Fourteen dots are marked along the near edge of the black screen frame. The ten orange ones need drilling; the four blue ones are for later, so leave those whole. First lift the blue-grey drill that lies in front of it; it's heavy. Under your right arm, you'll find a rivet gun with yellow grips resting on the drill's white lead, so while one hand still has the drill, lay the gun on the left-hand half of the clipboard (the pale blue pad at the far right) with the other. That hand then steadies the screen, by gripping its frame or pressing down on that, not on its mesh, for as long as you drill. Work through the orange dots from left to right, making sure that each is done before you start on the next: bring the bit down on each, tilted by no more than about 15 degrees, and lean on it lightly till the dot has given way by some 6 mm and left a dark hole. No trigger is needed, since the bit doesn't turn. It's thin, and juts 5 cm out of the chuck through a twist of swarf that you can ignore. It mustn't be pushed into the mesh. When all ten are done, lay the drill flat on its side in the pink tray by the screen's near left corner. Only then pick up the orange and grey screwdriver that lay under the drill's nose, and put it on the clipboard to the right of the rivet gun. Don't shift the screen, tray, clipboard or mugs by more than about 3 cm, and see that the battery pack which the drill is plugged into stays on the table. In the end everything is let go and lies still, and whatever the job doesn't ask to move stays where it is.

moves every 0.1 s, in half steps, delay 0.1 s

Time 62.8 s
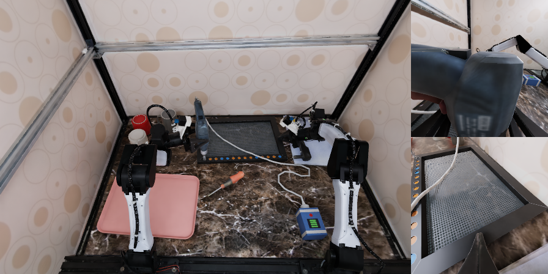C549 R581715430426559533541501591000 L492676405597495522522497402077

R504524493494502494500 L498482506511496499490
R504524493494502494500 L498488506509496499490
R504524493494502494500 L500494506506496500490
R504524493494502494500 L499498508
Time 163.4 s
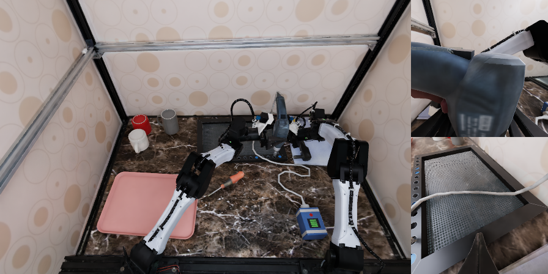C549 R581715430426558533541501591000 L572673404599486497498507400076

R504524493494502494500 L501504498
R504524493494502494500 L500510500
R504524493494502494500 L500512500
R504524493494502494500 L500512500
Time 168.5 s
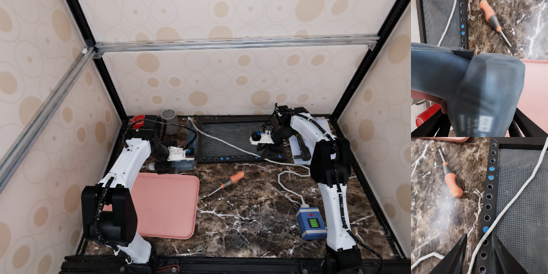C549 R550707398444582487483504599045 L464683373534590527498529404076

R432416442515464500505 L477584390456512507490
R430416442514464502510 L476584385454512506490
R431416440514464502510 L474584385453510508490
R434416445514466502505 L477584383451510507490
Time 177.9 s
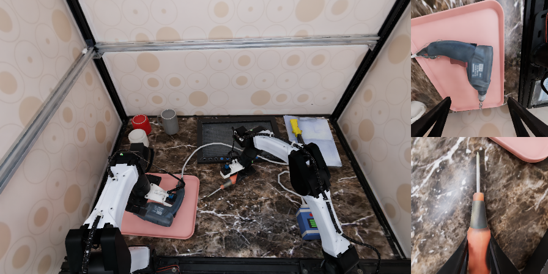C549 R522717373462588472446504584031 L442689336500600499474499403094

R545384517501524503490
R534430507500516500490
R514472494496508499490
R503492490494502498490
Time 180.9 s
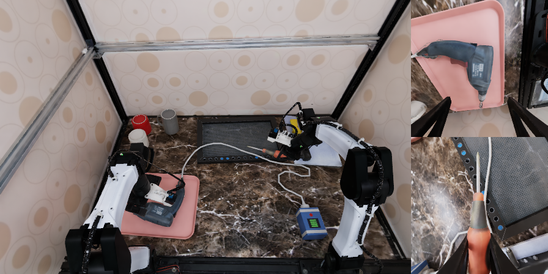C549 R571700392457589516544506590031 L442689336500600499474500403094

R593498549508556496490
R595500550508558496490
R596500548508558496490
R596500548508558494490
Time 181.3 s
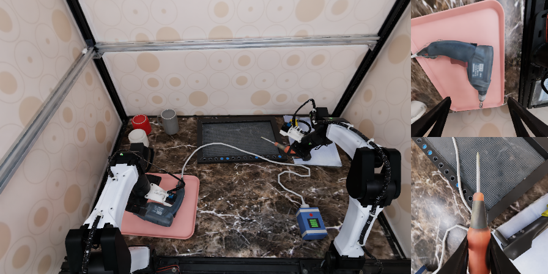C549 R584700398463589526567506574031 L442689336500600499474500403094

R598500548508558494490
R600500549506558494490
R601500552508558494490
R602500556508558494490
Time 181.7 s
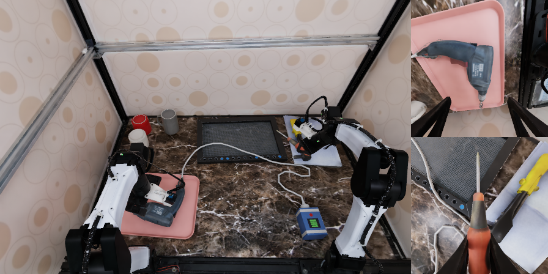C549 R595700401471590533583505556031 L442689336500600499474500403094

R604504561508558494490
R607510560506560494490
R607514558504560493490
R609514554504560493490
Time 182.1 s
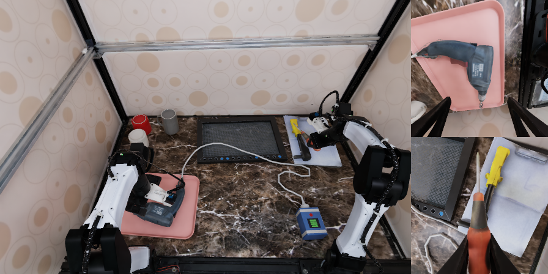C549 R609699408484590541596504528031 L442689336500600499474500403094

R606526555506556494490
R605540553504552493490
R588542545504542493490
R576558545505528491490
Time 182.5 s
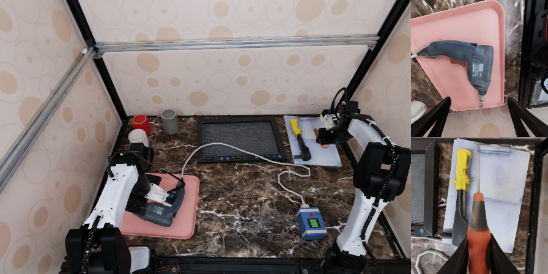C549 R622701413495591542600504504031 L442689336500600499474500403094

R566570544507518492490
R559568544509512490490
R548566539509508490490
R540556534511506491490
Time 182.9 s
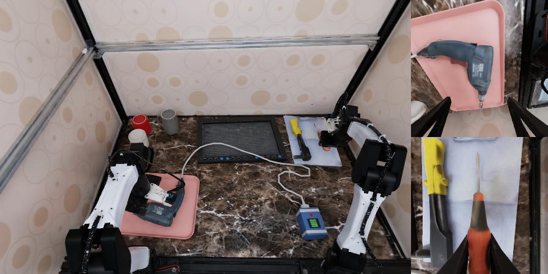C549 R628711416498592540600504495031 L442689336500600499474500403094

R534536530512506489490
R531528522509506490490
R527526515507504492528
R526528511504506493528
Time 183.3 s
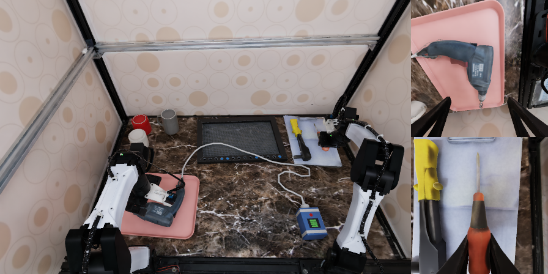C549 R629713419499590543600503495032 L442689336500600499474500403094

R525528508504504493524
R523530505502504494500
R520530502500504494500
R516524501
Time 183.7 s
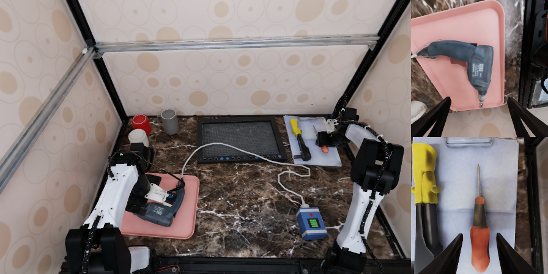C549 R631714420501589545600502494058 L442689336500600499474500403094

R508470488
R504414476
R500366466
R500322462
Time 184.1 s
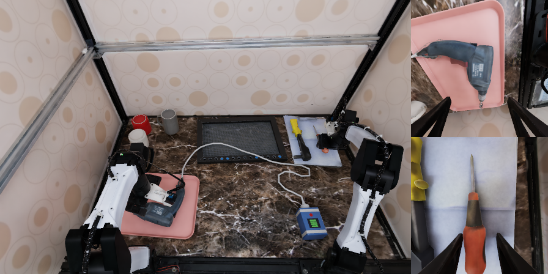C549 R632716418502591542600501493058 L442689336500600499474500403094

R501340477509498497500
R497388484507498498500
R491448482
R491478482495496503500
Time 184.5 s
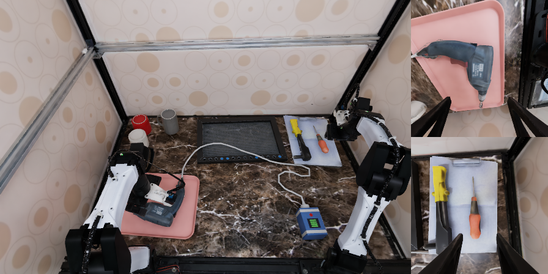C549 R633697416504589546600500492058 L442689336500600499474500403094

R492480487
R492476491
R495474496
R497472501
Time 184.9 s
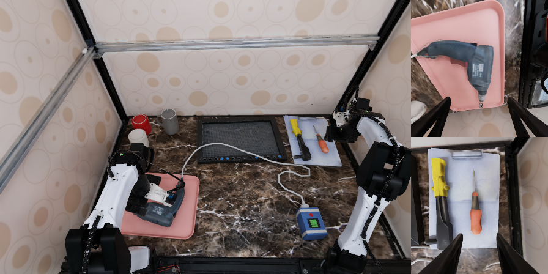C549 R633698414503590543600500492058 L442689336500600499474500403094

R498474506506498500500
R499478504
R499484502
R499490502
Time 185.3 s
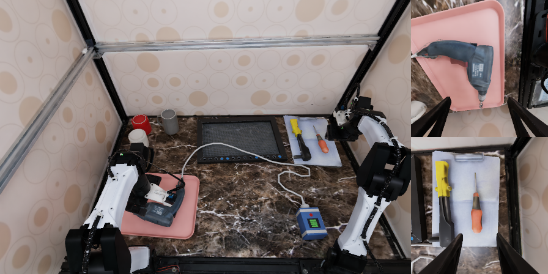C549 R632695414502590544600501493058 L442689336500600499474500403094

hold
hold
R499504502
R499504502
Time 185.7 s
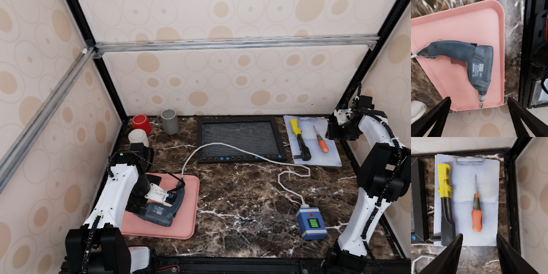C549 R632694414502589545600501494058 L442689336500600499474500403094

R499504502
R499504502
hold
R502504501
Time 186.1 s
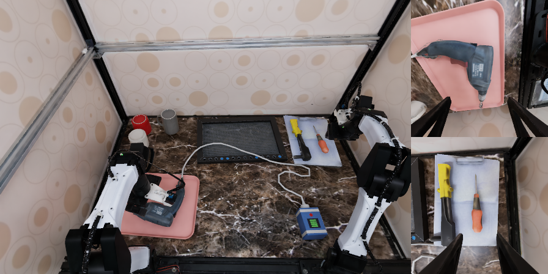C549 R632694414502589545600501494058 L442689336500600499474500403094

R502504501
hold
hold
hold
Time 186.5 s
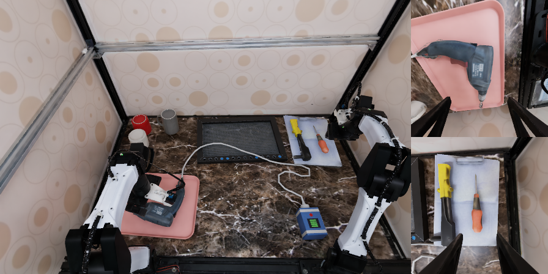C549 R632694414502589545600501494058 L442689336500600499474500403094

hold
hold
hold
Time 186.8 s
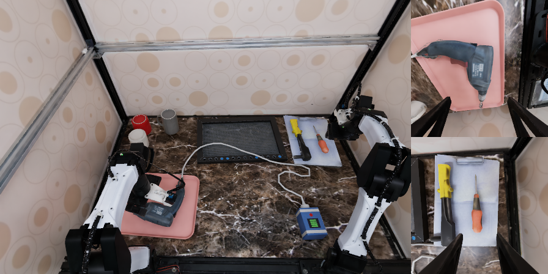C549 R632694414502589545600501494058 L442689336500600499474500403094

R500504500
hold
R500504500
hold
R500504500
done
